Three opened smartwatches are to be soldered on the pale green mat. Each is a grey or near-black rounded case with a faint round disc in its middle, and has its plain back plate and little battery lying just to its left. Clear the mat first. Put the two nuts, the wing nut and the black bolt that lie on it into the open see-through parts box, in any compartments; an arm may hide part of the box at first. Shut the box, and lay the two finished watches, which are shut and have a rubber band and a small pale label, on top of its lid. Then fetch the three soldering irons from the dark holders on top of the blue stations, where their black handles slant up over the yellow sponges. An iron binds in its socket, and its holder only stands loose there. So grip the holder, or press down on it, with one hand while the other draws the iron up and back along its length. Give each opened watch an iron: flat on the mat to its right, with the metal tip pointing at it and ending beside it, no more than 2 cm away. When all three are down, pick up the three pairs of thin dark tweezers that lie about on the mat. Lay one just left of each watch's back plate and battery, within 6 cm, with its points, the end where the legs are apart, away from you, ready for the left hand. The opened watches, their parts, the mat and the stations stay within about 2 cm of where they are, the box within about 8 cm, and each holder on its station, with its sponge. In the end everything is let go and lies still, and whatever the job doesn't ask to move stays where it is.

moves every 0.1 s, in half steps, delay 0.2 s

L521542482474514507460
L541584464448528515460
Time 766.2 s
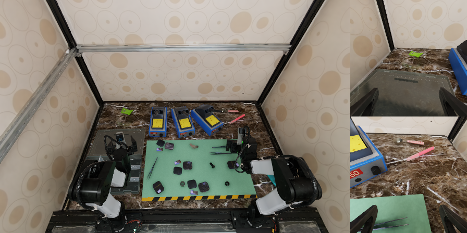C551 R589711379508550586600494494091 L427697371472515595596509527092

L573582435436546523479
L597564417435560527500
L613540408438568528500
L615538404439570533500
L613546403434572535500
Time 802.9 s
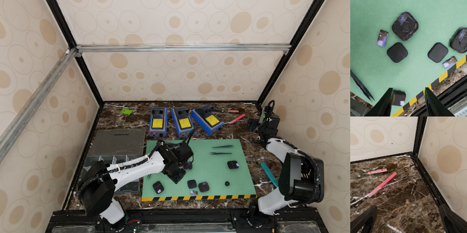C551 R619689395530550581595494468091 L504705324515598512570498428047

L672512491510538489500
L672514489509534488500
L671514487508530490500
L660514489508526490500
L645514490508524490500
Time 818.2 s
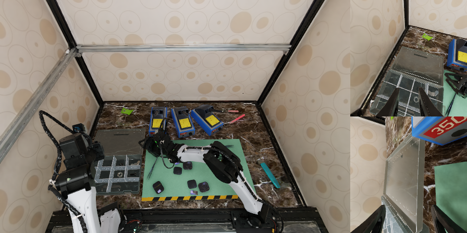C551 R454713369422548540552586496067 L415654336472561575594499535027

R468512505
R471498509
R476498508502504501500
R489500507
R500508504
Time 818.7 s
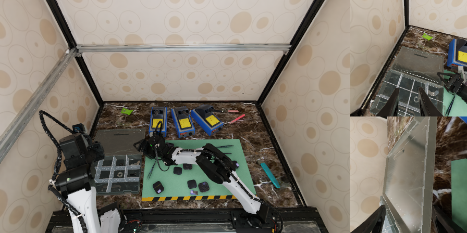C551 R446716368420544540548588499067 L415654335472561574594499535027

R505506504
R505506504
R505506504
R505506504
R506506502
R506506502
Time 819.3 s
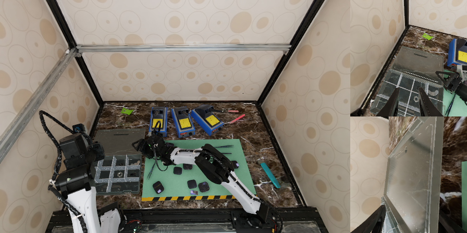C551 R445716368420544540548588499067 L415654335472561574594499535027

R504506501
R504504500
hold
hold
hold
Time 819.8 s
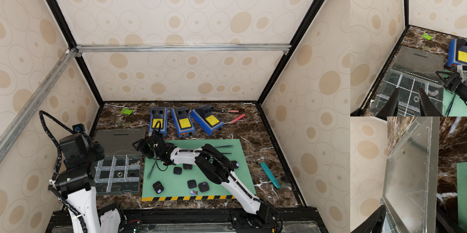C551 R445717369421545541549587499067 L415654335472561574594499535027

R499494502503500503460
R499488504507500505460
R502480507516500508461
R499462508523498513481
R500450511530498517490
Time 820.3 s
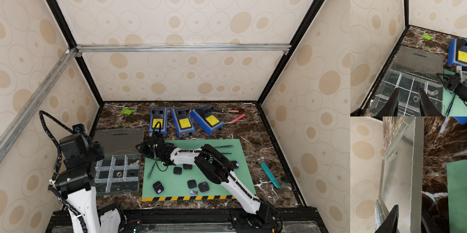C551 R447720369423548542552585497024 L415654335472561574594499535027

R507454511536496513493
R513458511539496510494
R516456514543498505494
R512448515547498505490
R510444514551498502490
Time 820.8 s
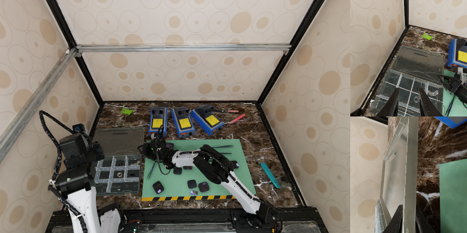C551 R448720369420540546546589503015 L415654335472561574594499535027

R510442512556500499504
R509444510558500498500
R510450508559502496500
R509454505557502496500
R509464505548500497500
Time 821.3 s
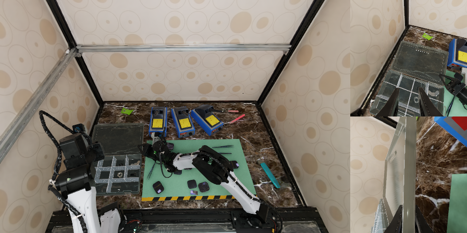C551 R449716370419527552543588521013 L415654335472561574594499535027

R509476503540500496500
R508482503531500497500
R508488503525500496500
R503496497519496494523
R499504491514492492523
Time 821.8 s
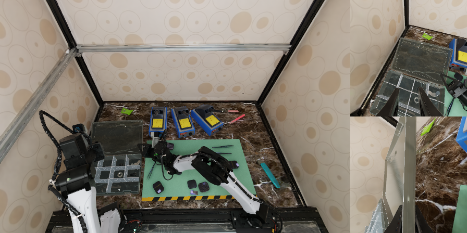C551 R449712370419519556544583535013 L415654335472561574594499535027

R495514479504478489514
R490520469492464486500
R495524466482446480500
R502518471474432478500
R508512484472426477500
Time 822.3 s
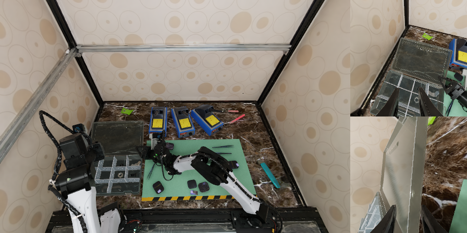C551 R448715367415523548545580541035 L415654335472561574594499535027

R517502495472426479500
R513490505480434486500
R506486502486440493500
R503506491489454494500
R502510488492464497500
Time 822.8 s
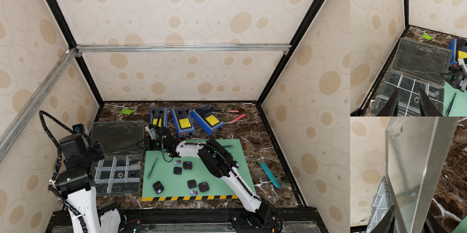C551 R448712371407534512536582544035 L415654335472561574594499535027

R503510480494474498500
R506510485496482499500
R507508488498488499500
R507504494500492500500
R505504498502492501500
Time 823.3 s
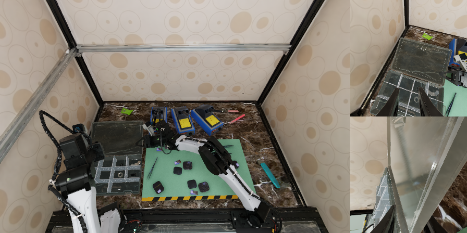C551 R447712370407536497531583546035 L415654335472561574594499535027

R505502498502494501500
hold
hold
R503502503
R501502503
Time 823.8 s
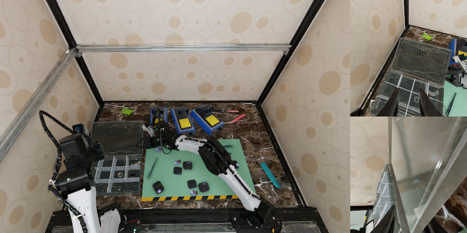C551 R447713369407536493529583547035 L415654335472561574594499535027

R501502503
hold
hold
R503500503499506502475
R507498505498512506475
R504492508504512506485
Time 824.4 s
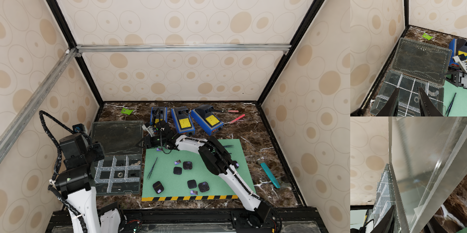C551 R447713369407536493529583548030 L415654335472561574594499535027

R501488509513510505494
R500482511529508502495
R500474513544508503495
R501460513566510505505
R503450514583512505500
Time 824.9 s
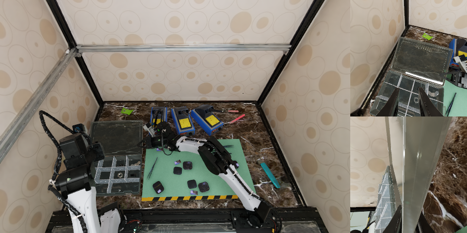C551 R448713369406532495526585546015 L415654335472561574594499535027

R505440508598514506500
R507434505605516505500
R507432498611516507500
R507432492611516507500
R507434486611516507500
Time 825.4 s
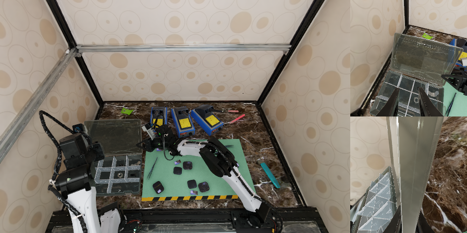C551 R448707367404527508523559577015 L415654335472561574594499535027

R510434480611518507500
R512438474612518509500
R511440470609518511500
R513450466605516509500
R511458464601516510500
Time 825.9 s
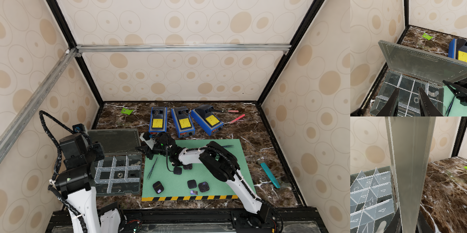C551 R448701360403513521522506597014 L415654335472561574594499535027

R511472464587514507500
R509482465576512507500
R508488473557510506500
R506492479542508507500
R504502478523502502500
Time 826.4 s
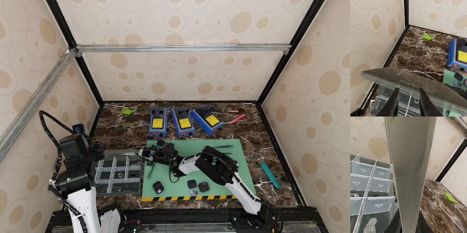C551 R449701353404500527524458587014 L415654335472561574594499535027

R500514477510496497500
R500522460494478483540
R502532443483462470540
R515502431472442460524
R527466421467428451500
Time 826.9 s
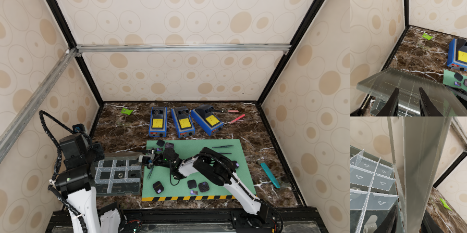C551 R449703350403499522519447583041 L415654335472561574594499535027

R539440418470422448500
R544418420478420449500
R545422419497424450500
R550442416513430447500
R546478415533440446500
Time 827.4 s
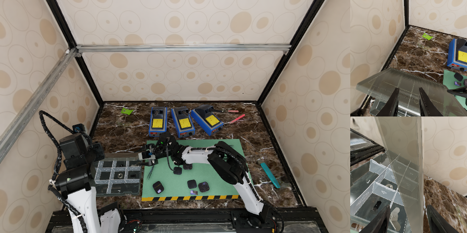C551 R451695342405525482472457586053 L415654335472561574594499535027

R543502420548448445500
R537538418558456442500
R533590412564466436500
R535630417562478431500
R535634434563486434500
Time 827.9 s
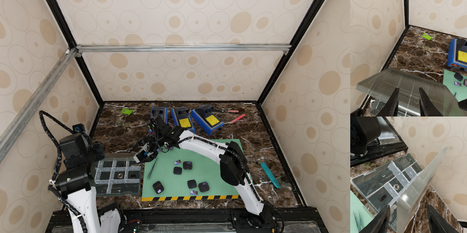C551 R452682333421552468440443556053 L415654335472561574594499535027

R532618454561494444500
R526602469560500452500
R524588481553504462500
R522580487546506468500
R520574492539508476500
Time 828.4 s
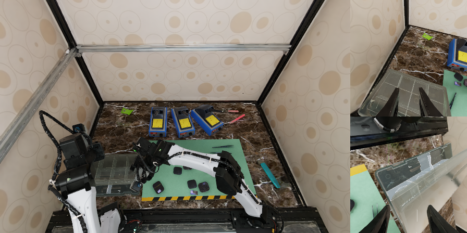C551 R453699320443581486419448527053 L415654335472561574594499535027

R518566498534508483500
R519562494527506484500
R521552491522506487500
R515534493514504490500
R513522494509504493500
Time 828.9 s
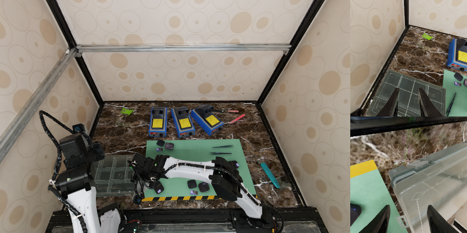C551 R455711317452588503414453518053 L415654335472561574594499535027

R512512496507504494500
R513514494505504493500
R514514492503502492500
R514514490503502492500
R512512490502502494500
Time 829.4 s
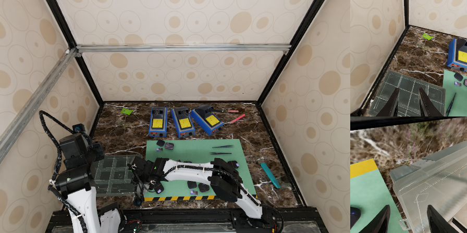C551 R455713317453588507414453517053 L415654335472561574594499535027

R512512490500502494500
R512512490498502493500
R512512490498500493500
R512510492496500494500
R512510492496500494500
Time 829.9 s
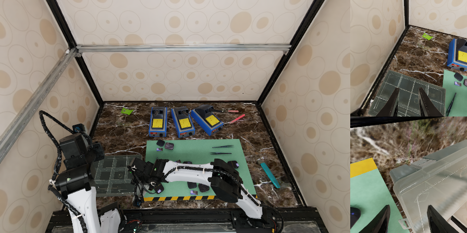C551 R455713318453588510414452516054 L415654335472561574594499535027

R512512492496500494500
R512510492496498494500
R512510492496498494500
R511510493498498495500
R509508493498498495500
